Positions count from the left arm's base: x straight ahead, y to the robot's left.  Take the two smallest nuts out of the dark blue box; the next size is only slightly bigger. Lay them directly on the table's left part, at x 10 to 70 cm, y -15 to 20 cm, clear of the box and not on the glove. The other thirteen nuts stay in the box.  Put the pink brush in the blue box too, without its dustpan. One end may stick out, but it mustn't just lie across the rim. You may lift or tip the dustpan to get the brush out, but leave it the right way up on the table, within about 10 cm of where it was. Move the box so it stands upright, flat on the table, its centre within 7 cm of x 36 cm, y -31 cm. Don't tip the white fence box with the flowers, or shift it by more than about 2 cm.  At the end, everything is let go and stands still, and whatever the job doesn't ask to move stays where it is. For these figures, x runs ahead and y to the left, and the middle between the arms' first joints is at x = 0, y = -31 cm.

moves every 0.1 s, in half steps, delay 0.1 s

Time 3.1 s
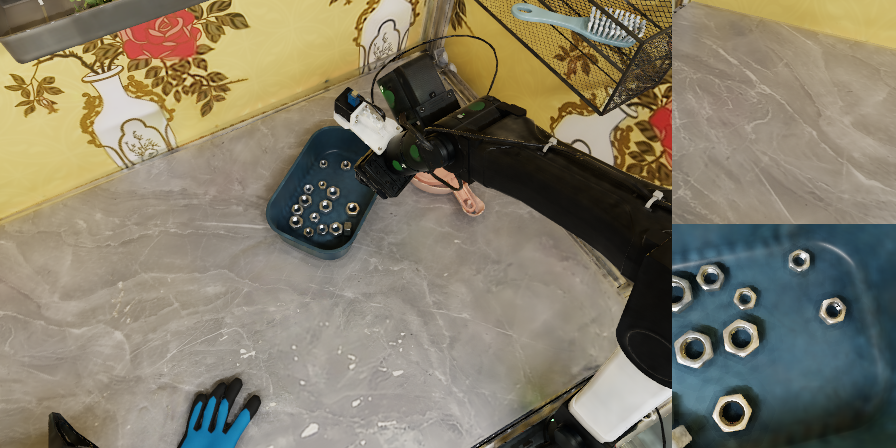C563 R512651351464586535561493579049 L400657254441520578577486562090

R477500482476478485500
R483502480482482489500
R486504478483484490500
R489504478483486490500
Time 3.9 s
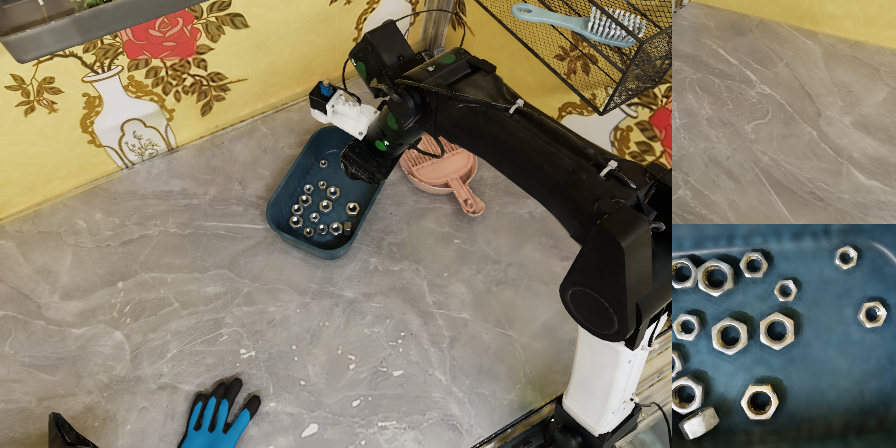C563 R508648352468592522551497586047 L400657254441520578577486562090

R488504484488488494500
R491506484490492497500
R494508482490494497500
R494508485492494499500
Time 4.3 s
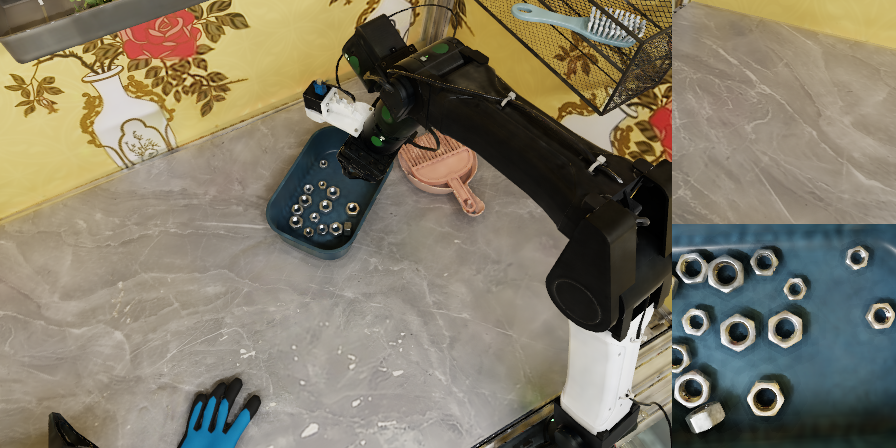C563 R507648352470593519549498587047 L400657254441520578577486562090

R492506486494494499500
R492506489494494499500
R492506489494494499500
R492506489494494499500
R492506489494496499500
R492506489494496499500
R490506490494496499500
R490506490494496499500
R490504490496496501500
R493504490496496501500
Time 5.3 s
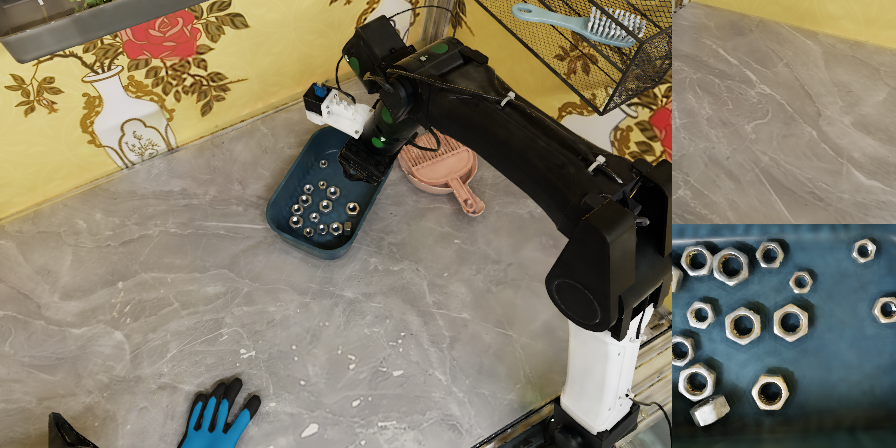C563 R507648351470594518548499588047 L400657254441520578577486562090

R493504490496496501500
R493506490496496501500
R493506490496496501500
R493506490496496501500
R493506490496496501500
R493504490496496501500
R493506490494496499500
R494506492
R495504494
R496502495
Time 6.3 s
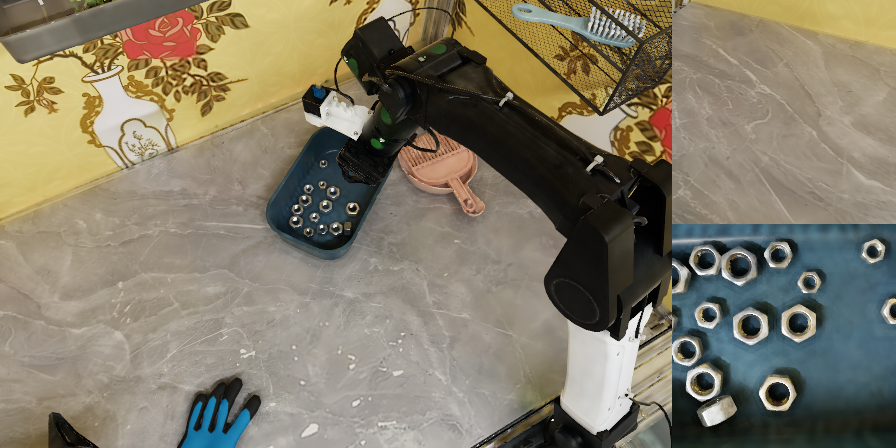C563 R507649351470594516548500588047 L400657254441520578577486562090

R495500496
R495500496
R487512512500498500494
R480524530501500502494
R470540550500500503494
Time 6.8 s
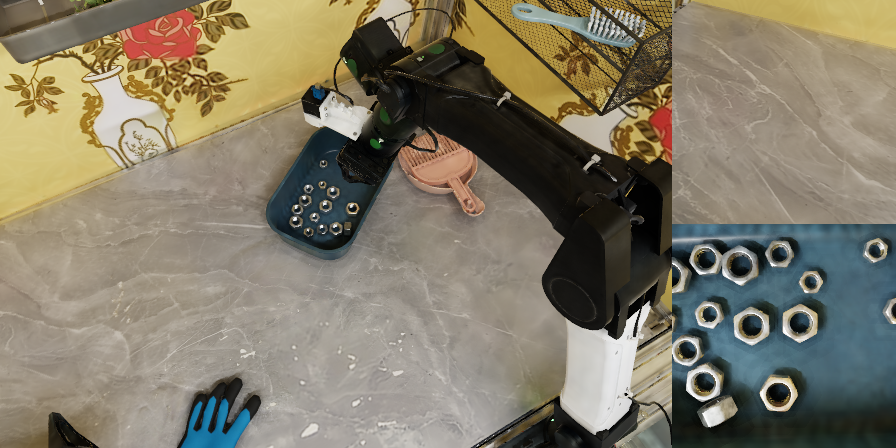C563 R506650352470594516548500588042 L400657254441520578577486562090

R465548561501502504500
R471538554
R474530549504502505500
R477520547505504506500
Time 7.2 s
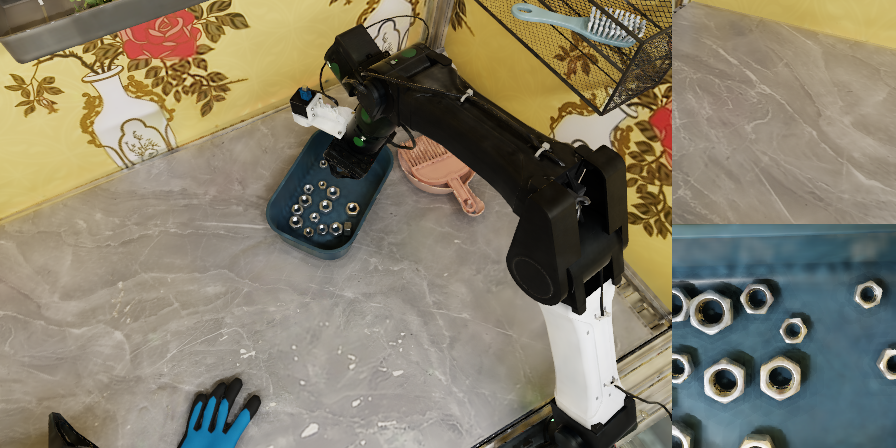C563 R501658358470594515547501588039 L400657254441520578577486562090

R479516548505504506500
R487514537504504505500
R491514532
R492512526
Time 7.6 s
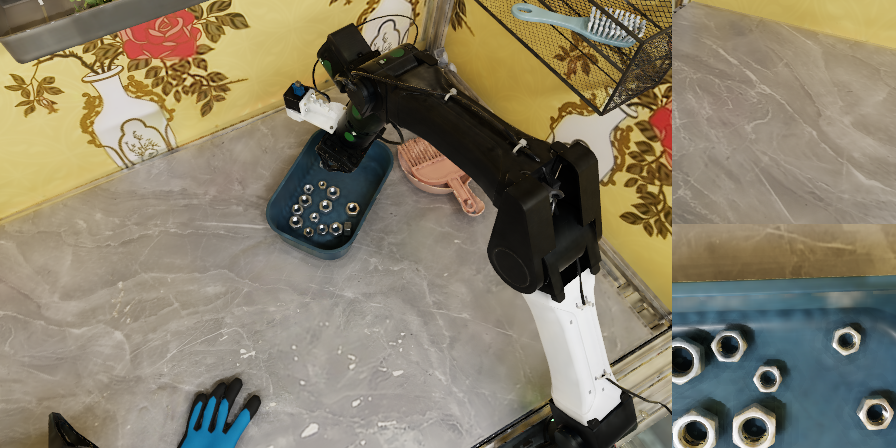C563 R498661363468593517548501588039 L400657254441520578577486562090

R490510527
R493512525
R497512520
R499512518
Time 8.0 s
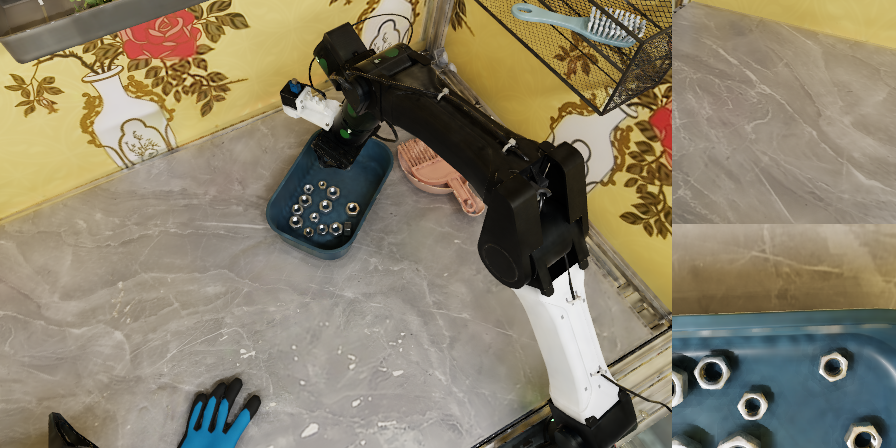C563 R496662367467593518548500588039 L400657254441520578577486562090

R499512516498504501500
R501512514
R503510510
R503508510
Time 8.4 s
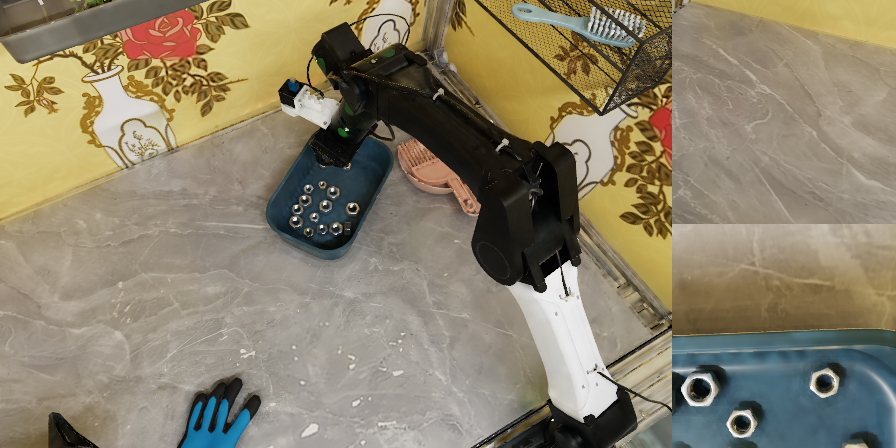C563 R495664368467593519548499588039 L400657254441520578577486562090

R505504506
R505504506
R505504506
R504504505
R505504506
R504504505
R504504505
R505504506
R504504505
R504504505
R505504506
R505504506
R504504505
R505504506
R504504505
R504504505
R504504505
R505504506
R504504505
R504504505
R504504505
R504504505
R504504505
R501526514498504501495
R497550522498504501495
R493570530
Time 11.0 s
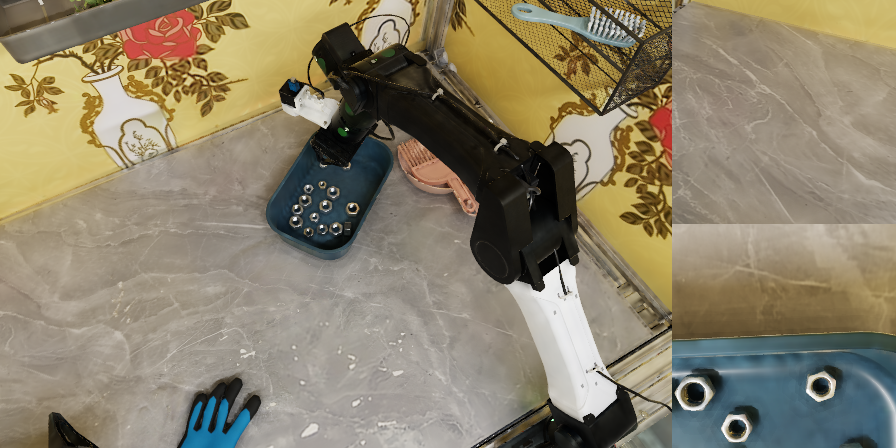C563 R495666369467593518549500587035 L400657254441520578577486562090

R490574530
R489556528
R487538527
R487526527505500504500
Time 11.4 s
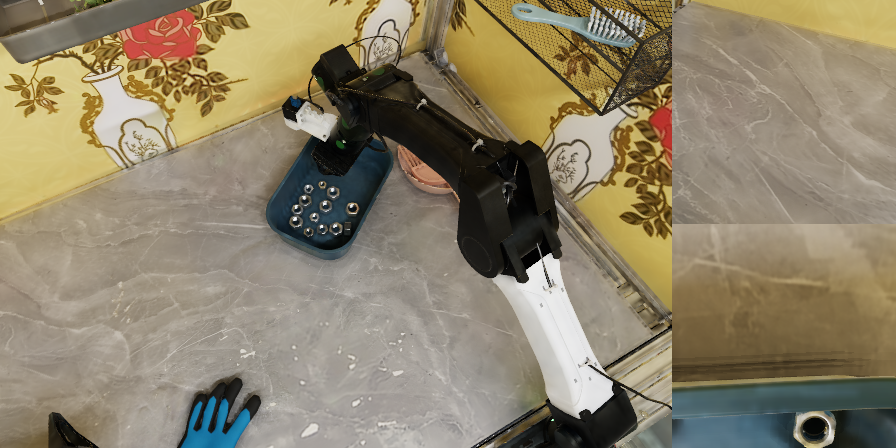C563 R495678372469594516549502587035 L400657254441520578577486562090

R488522524505500504500
R492516519
R494516512
R496514511
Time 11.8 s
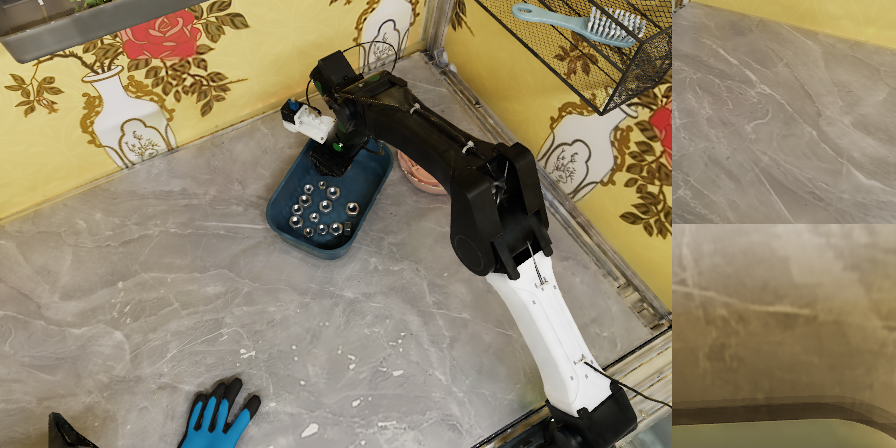C563 R493682374468593517549501587035 L400657254441520578577486562090

R496516511
R497514510
R498520507
R498526504
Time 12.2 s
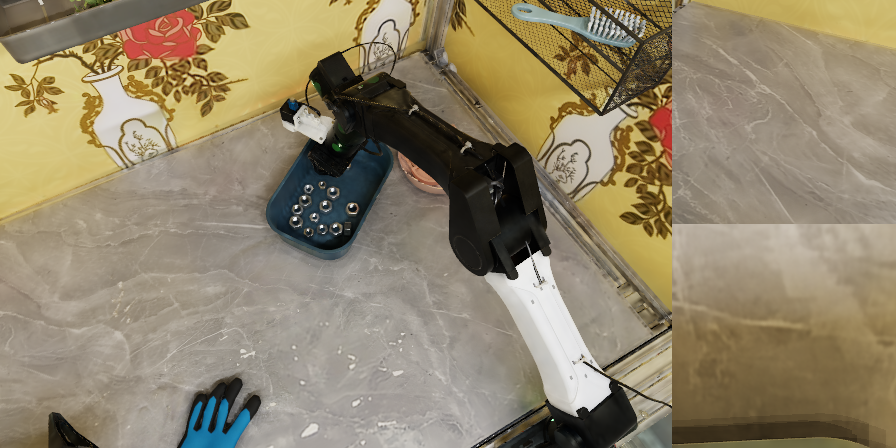C563 R493682375467593518549500587035 L400657254441520578577486562090

R498528501
R500524500
R500520497
R502518496
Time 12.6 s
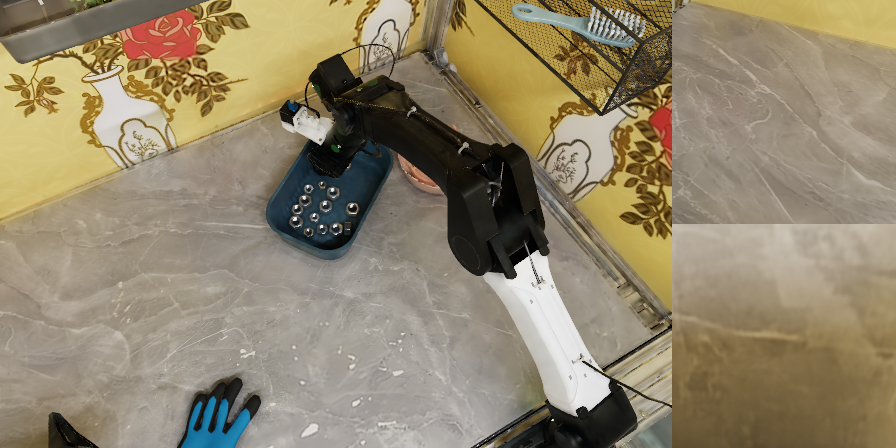C563 R492683376467592519549500587035 L400657254441520578577486562090

R502518496
R504518495
R502516496
R502516496
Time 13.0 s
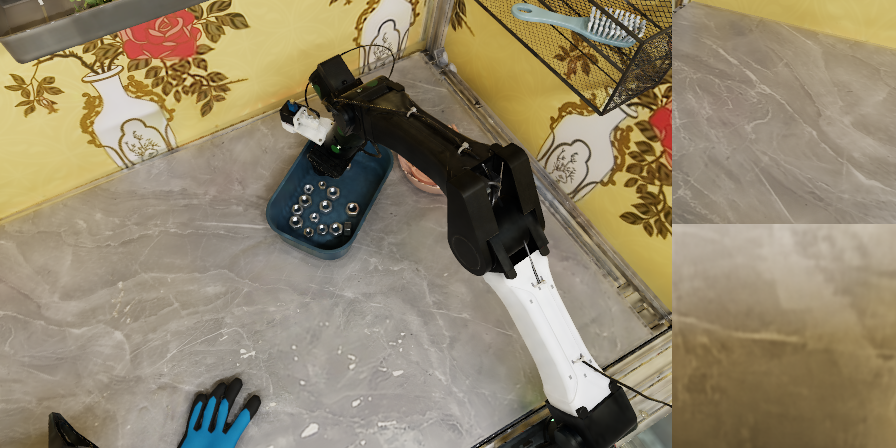C563 R492684376467592519549500587035 L400657254441520578577486562090

R502514496
R502514496
R502514496
R502514496
R502512496
R502510499
R503510498
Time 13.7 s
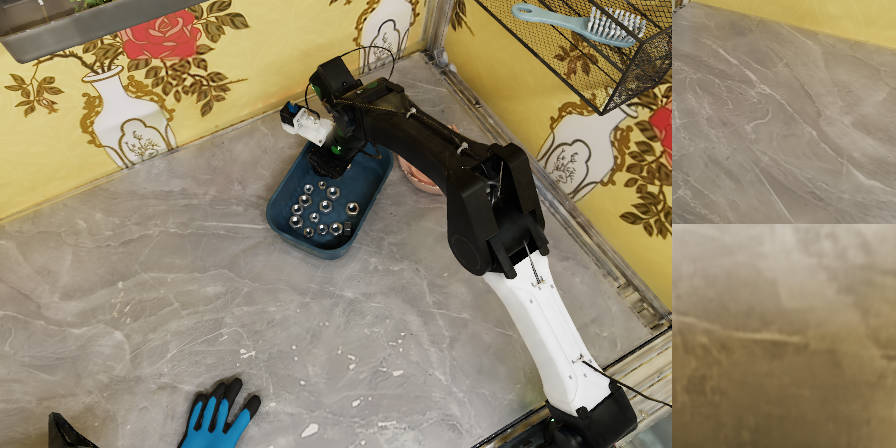C563 R492684376466592519549500587035 L400657254441520578577486562090

R505510496
R502510496
R504510495
R505510496
R505510496
R505510496498500497465
